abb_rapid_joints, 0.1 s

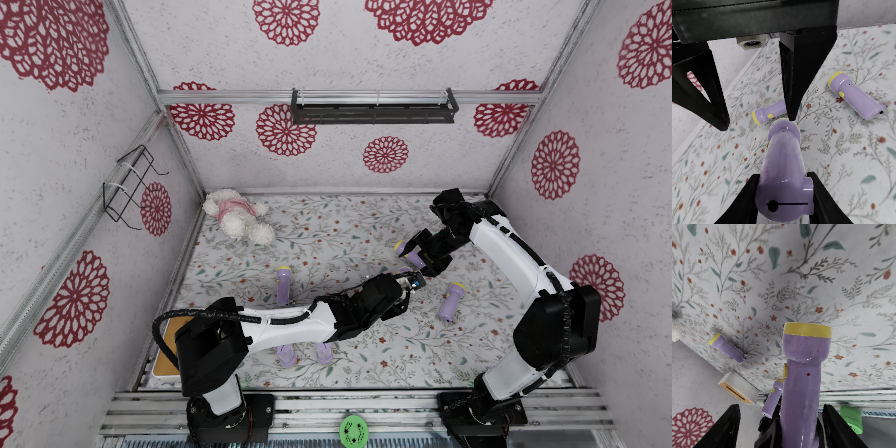R joints 13 95 86 -70 -28 60, 307 -149 197, 6 50 -87, -67 -62 -40, 59. L joints -65 97 61 3 -21 17, 253 -106 181, 66 -57 -49, -75 -49 -44, 37. Camera -131 53 888, 64 -1 -77, -1 -100 0
T_ROB_R: MoveAbsJ [13.1,95.0,85.9,-70.4,-28.4,59.6], vmax, fine, tool0;
T_ROB_R: g_MoveTo 58.9;
T_ROB_L: MoveAbsJ [-65.2,96.6,61.1,3.0,-20.9,17.2], vmax, fine, tool0;
T_ROB_L: g_MoveTo 37.4;

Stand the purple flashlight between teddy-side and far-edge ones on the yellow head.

T_ROB_R: MoveAbsJ [9.9,91.2,78.9,-69.7,-21.3,53.1], vmax, fine, tool0;
T_ROB_R: g_MoveTo 59.2;
T_ROB_L: MoveAbsJ [-67.6,92.0,60.2,-11.2,-21.8,8.3], vmax, fine, tool0;
T_ROB_L: g_MoveTo 0.1;
